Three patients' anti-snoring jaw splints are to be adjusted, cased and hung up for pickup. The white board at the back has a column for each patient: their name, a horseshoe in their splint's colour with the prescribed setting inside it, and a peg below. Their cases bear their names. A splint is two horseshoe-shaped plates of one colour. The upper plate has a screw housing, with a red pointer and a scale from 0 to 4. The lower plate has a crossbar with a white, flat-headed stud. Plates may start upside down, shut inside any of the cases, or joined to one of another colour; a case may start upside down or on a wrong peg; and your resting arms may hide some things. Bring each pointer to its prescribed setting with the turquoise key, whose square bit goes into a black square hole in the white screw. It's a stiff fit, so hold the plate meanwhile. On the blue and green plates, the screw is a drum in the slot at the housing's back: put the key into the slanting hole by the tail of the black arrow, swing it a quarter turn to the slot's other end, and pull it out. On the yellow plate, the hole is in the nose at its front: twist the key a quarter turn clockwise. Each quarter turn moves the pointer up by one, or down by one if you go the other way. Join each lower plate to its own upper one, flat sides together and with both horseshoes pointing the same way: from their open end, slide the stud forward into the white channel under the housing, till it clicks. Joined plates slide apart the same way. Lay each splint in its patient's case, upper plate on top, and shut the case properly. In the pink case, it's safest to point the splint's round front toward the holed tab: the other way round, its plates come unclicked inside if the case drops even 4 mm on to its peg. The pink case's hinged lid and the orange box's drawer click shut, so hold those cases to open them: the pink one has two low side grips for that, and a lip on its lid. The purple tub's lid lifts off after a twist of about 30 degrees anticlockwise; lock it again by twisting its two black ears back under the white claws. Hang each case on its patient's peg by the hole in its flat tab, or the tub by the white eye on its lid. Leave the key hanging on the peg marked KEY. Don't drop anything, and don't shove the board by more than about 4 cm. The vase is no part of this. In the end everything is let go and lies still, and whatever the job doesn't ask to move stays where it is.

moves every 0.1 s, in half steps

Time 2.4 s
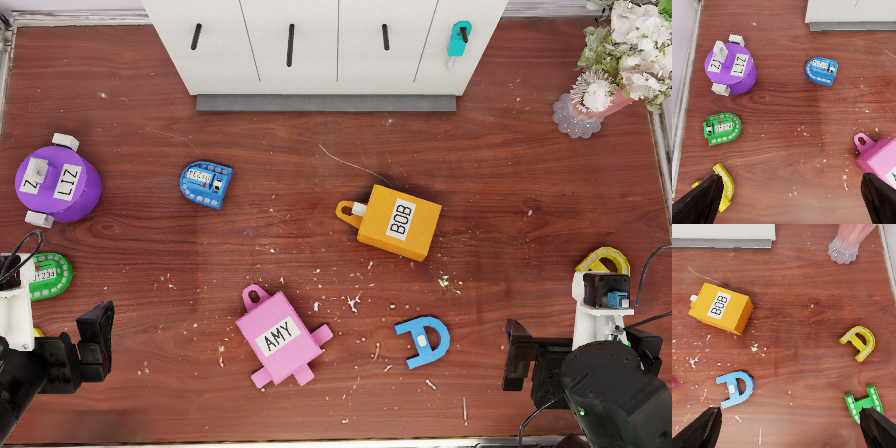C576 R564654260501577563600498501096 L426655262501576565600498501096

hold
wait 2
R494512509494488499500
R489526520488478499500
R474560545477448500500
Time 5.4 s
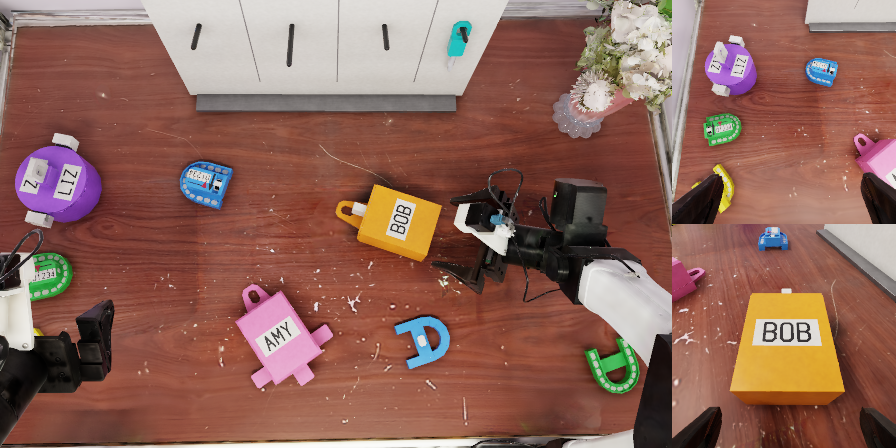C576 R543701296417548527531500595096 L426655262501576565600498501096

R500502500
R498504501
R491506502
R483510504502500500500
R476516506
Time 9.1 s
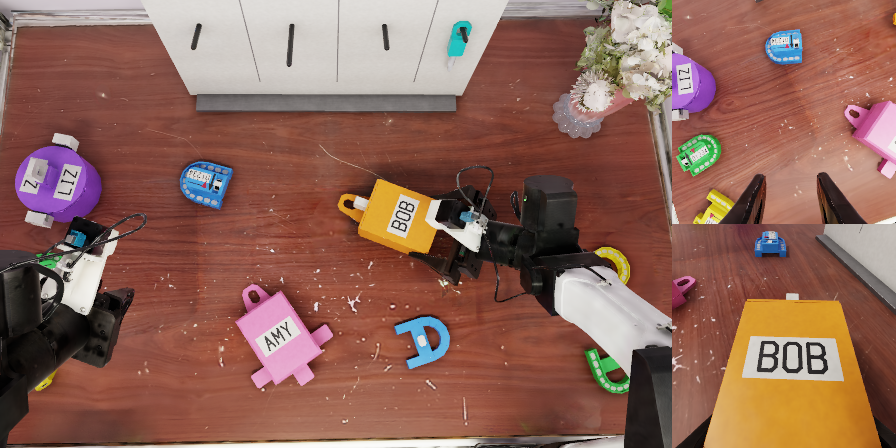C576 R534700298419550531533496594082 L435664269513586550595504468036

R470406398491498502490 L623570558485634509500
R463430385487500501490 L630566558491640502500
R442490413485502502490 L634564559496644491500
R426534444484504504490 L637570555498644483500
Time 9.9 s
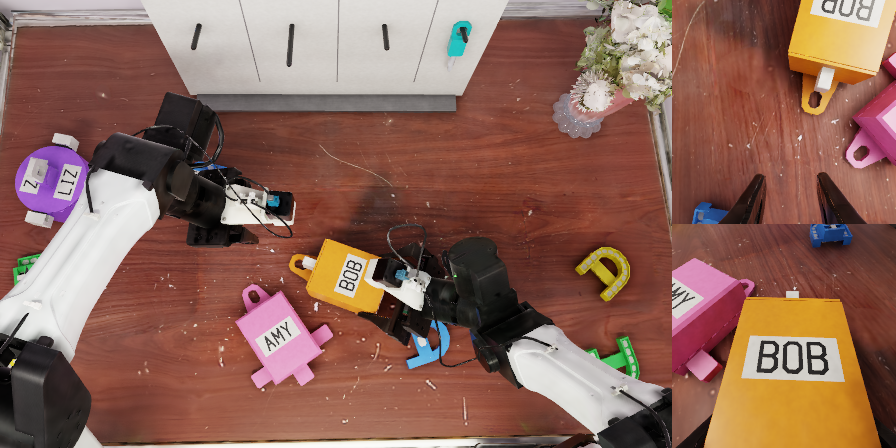C576 R514705276420555525532504594082 L475694296548587492486499401036

R475508535517508515490 L574544469492564473500
R486510521512506511490 L549526461490538481500
R493506513506504508490 L524508461489520487500
R495504505503502505490 L515502465488510491500
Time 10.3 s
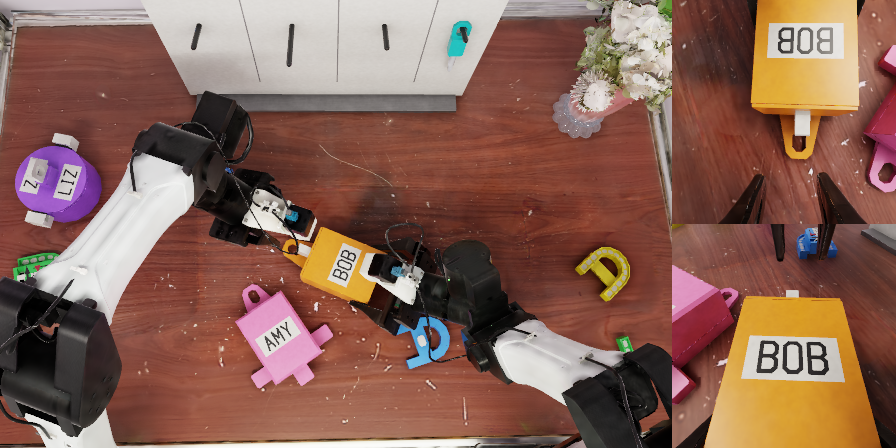C576 R512706280419550531536500593082 L482699296551584484466502406036

R498504501 L510504468485506492500
R499504498 L508504467485504494500
R499504496 L508504467485504494500
R499504496 L508504467485504494500
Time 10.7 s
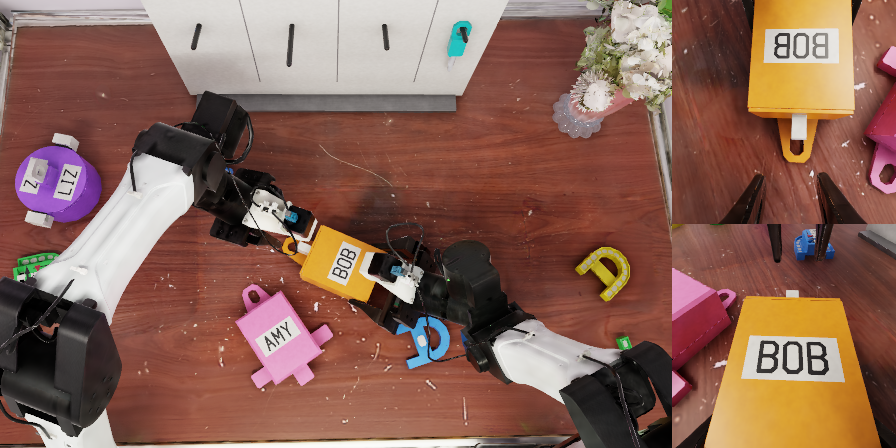C576 R512706281419549532536499593082 L483698295552583483465503406036

R499504496 L506506468484504496500
R499504496 L503508472486502498500
R499504496 L499508479490502499500
R499504496 L499506489494500500500
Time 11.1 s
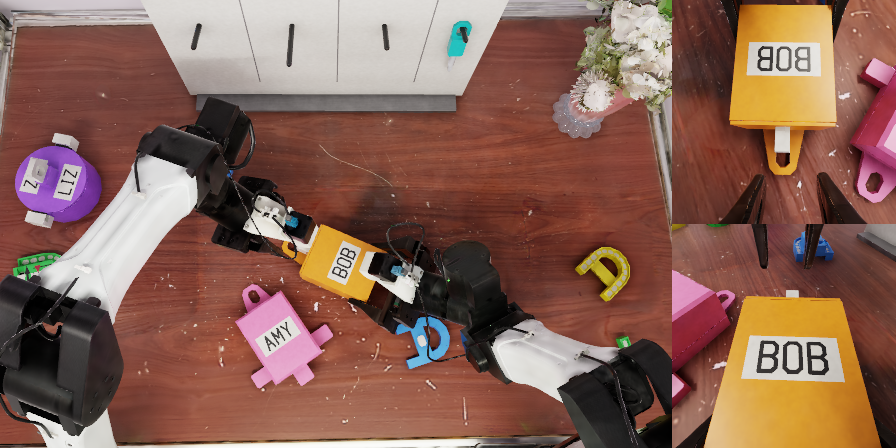C576 R512706281419549532536499593082 L484699292554581478464498407036

R500504494 L499502498
R500504494
R500504494
R500504494
R500504494
R500504494
R500504494
R501504494
R500504494
R501504496
R501504496
R501504496
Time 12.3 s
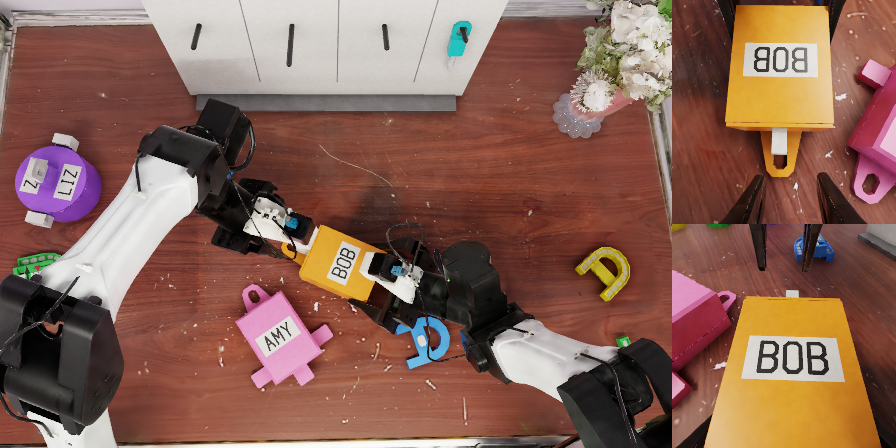C576 R512706281419549532536499593082 L484699291554581477464497407036

R501504496
R501504496
R501504496
R500504498
R500504498
R500504498 L501500502
R502504499 L503502503
R500504498 L510504502503502503500
R500504498 L516508502
R500504498 L522512502505504503500
R500504498 L525518500505504503500
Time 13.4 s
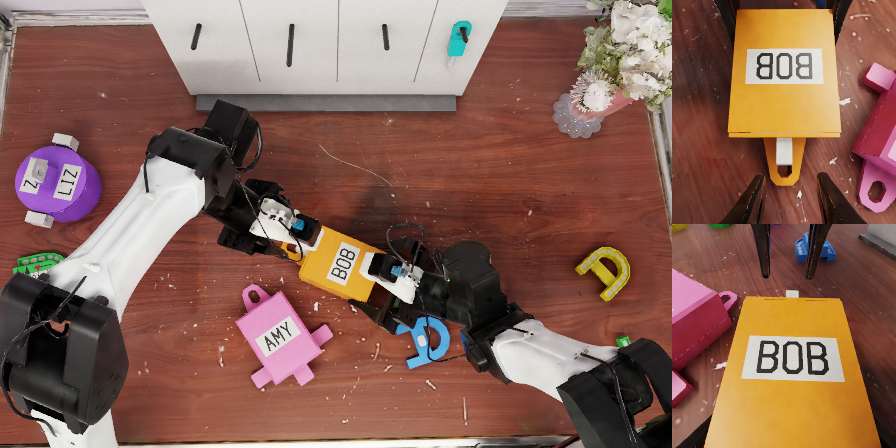C576 R512706280418548531536500593082 L486700291553581477463498407036

R500504498 L516514502505502503500
R500504498 L512516501
R500504498 L510518501
R502504499 L511520499
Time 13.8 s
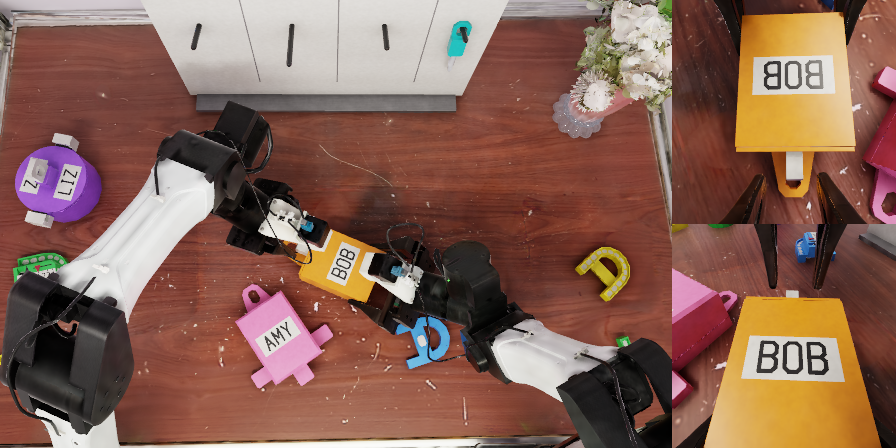C576 R512706280418548531536500593082 L489701292553582478462501408036

R502504499 L510526494
R500504498 L508526492
L504524491
L502522490
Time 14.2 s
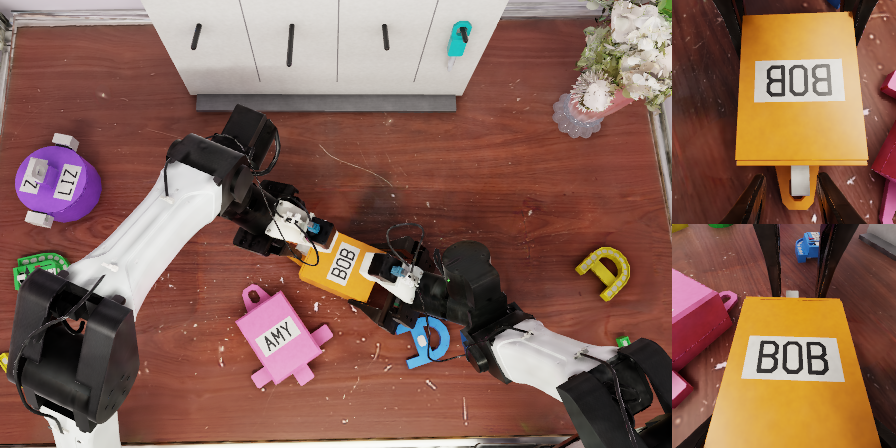C576 R512706280418548531536500593082 L491703292553582479462501408036

L501520490
L499518489
L499516489
L496516491
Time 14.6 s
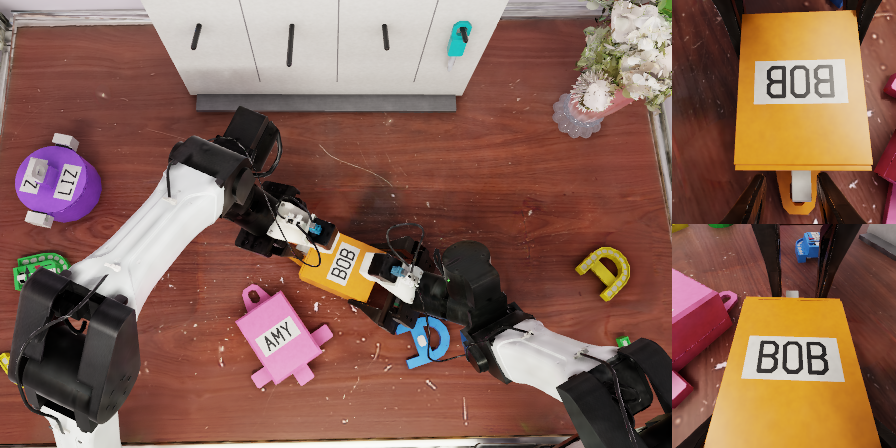C576 R512706280418548531536500593082 L491704292554582479462501407036

L496514491
L496514491
L498512491
L499506496499500504464
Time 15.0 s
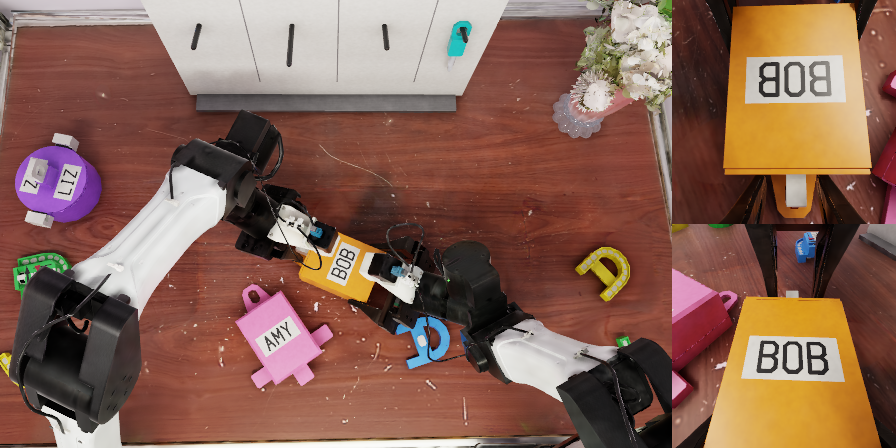C576 R512706280418548532536500593082 L491705291552583478462499408026

L499504498500500502464
L500500500502500500485
L501500504502500500489
L501500504502500500489
L500500502502500500489
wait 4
L495500503
L493500504
L483500508
L472500512
L458498520
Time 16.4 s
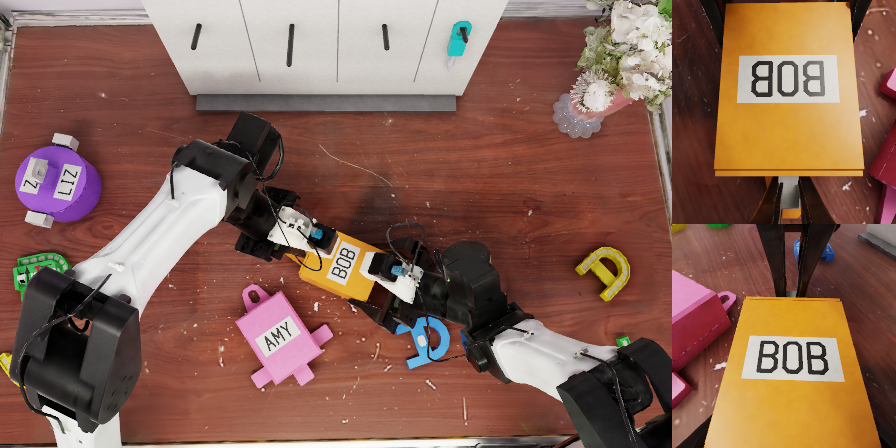C576 R512706281418548532536500593082 L490705290552583477462498408012

L444498527
L425498535
L423496536
L441498528
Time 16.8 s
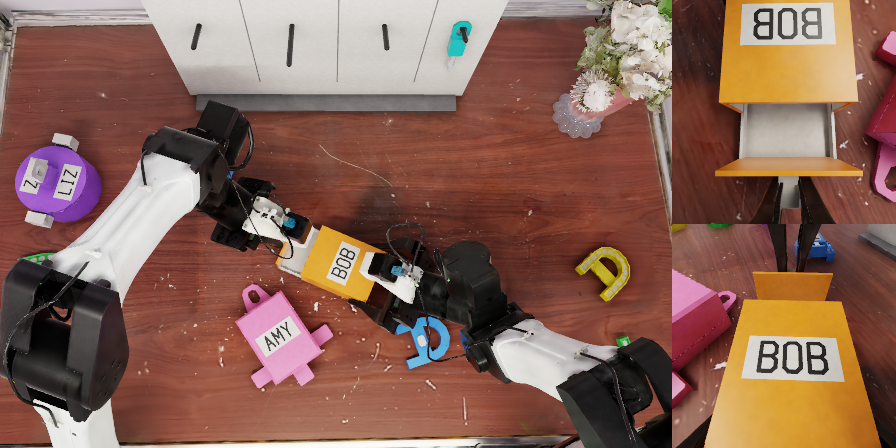C576 R512706281418548532536500593082 L481705294552583478462499407012

L448496526
L455496524
L455496524
L459496523
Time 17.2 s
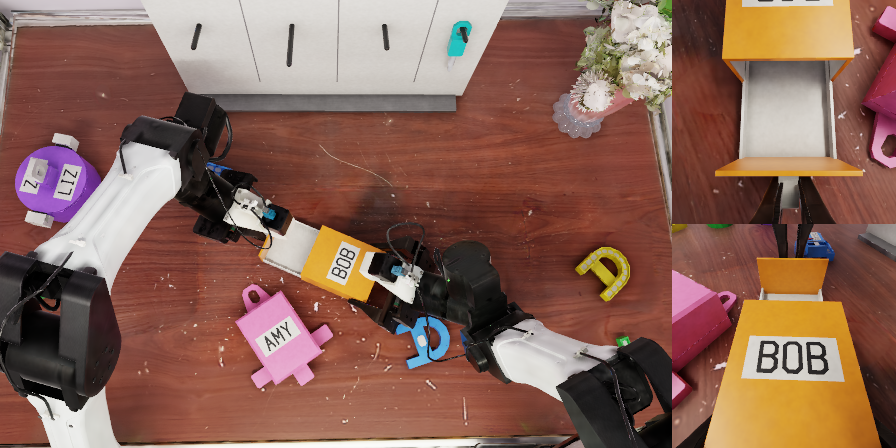C576 R512706281418548532536500593082 L475705297552583477462499408012

L464496520
L469496517
L471496517
L471496517
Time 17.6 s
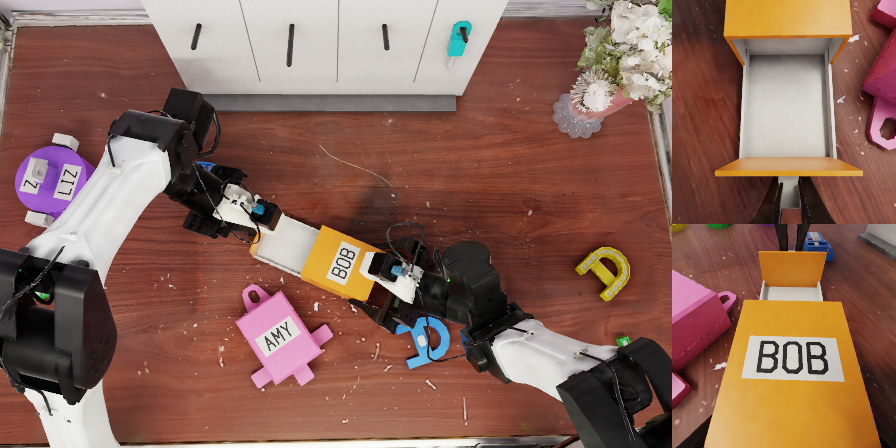C576 R512706281418548532536500593082 L471705298552582477462499408012

L475496516
L478496515
L480496513
L482496512
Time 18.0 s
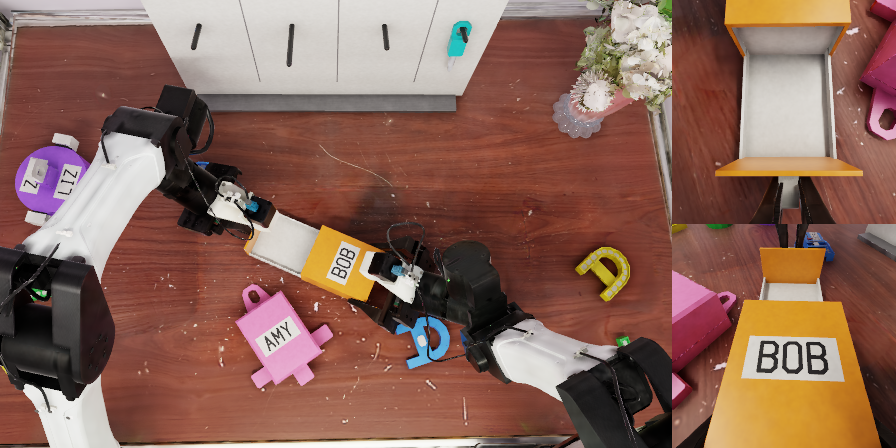C576 R512706281418548532536500593082 L470705299552582477462498408012

L484496513
L487496511
L487496511
L487496511
L487496509
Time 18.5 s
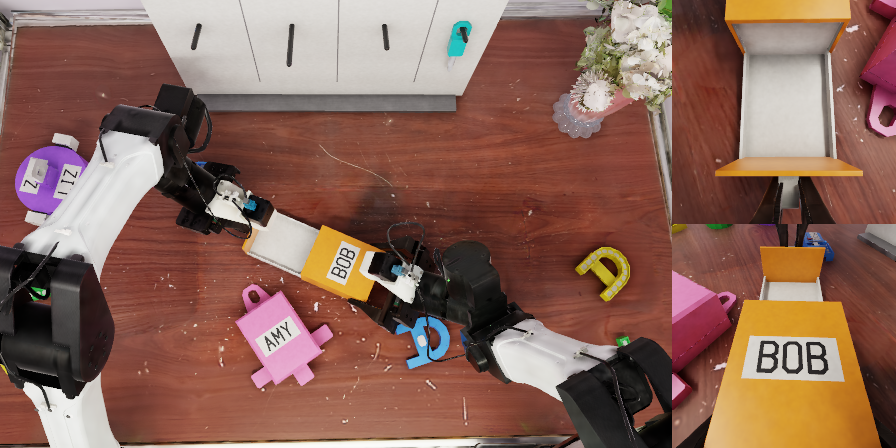C576 R512706281418548532536500593082 L469705299552582477462498408012

L490496508
L494496507
L497496505
L497498505
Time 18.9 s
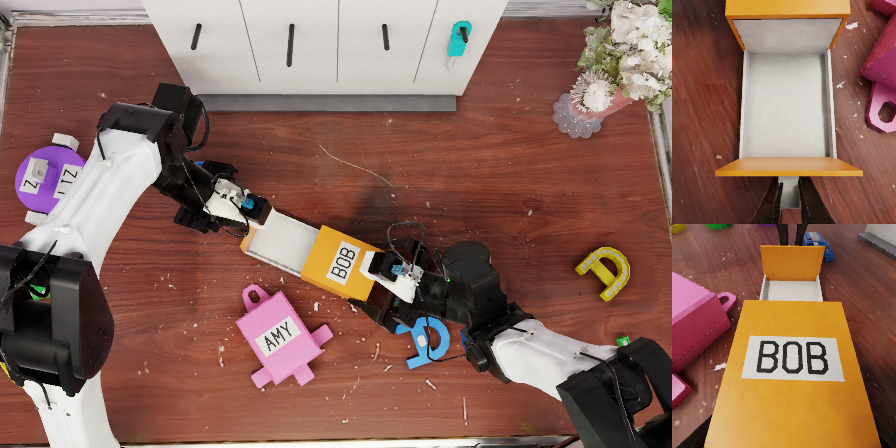C576 R512706281418548532536500593082 L468705300552582477462498408012

L497496505
L497496505
L497498505
L497498505
L497498505
L497498503
R500502498502498499514 L497498503504500501525
R500500498502498500514 L497498503502500500525
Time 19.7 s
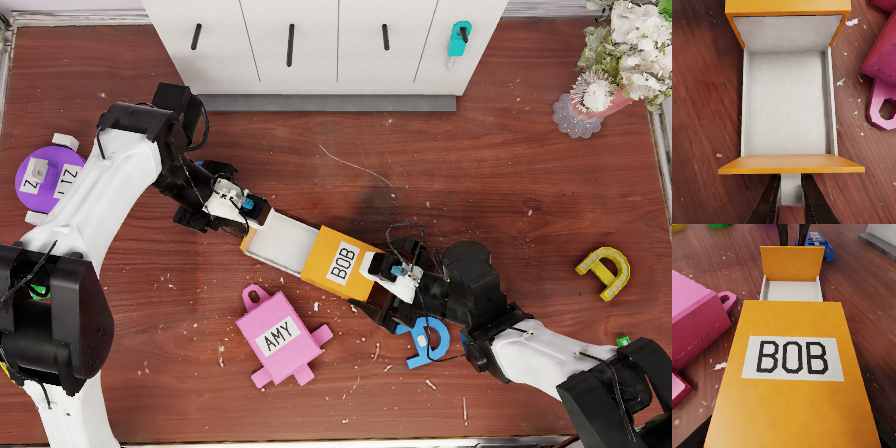C576 R512708279419550530535502594088 L467705301550583478461500408025

R500500498500498500513 L499496504502500499520
R497478518509502506500 L511494490495500497500
R495466528513506507500 L518496480491500496500
R495466530513506507500 L515496481491498496500
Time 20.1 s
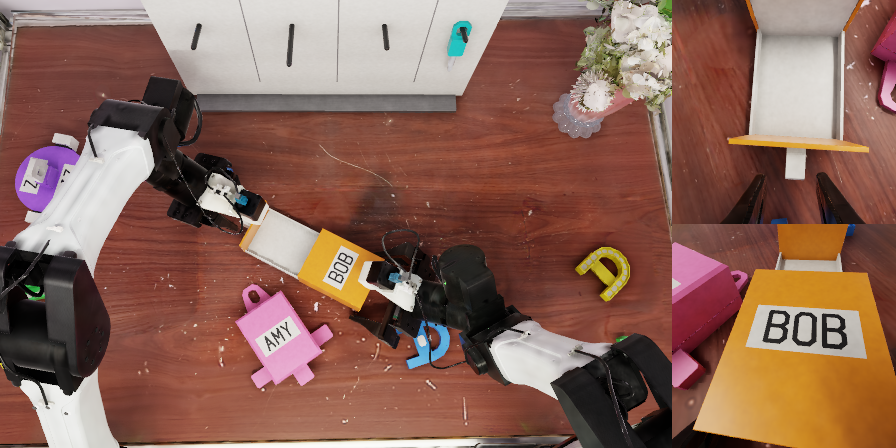C576 R513711276419553526533505594095 L466705303550585481461502408035

R495468528513506507500 L513496483491498496500
R495468528513506507500 L511496482491498496500
R505464520513504507500 L501480488493498496500
R517464513509504504500 L489466495495500497500
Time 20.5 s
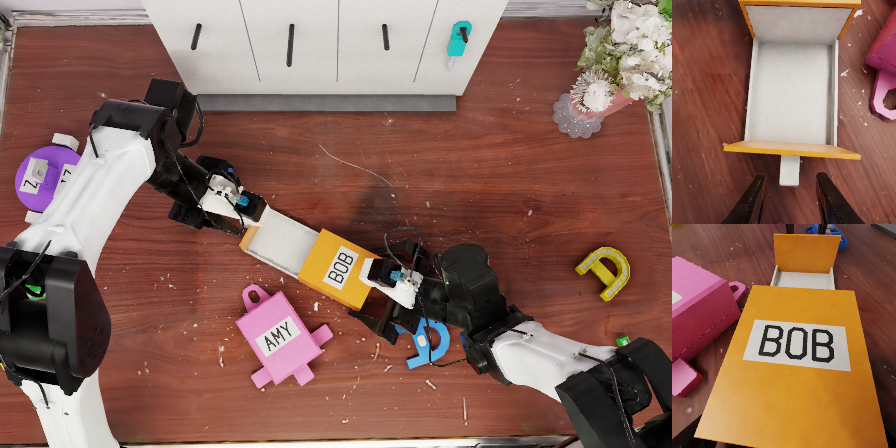C576 R513707279418550529534502594095 L466705301551583478461499408035

R540464498506502501500 L460450521498498500500
R557470479 L435434545503496503500
R556488467495496497500 L401448574506490518518
R543504461491494496500 L376476582502484532518
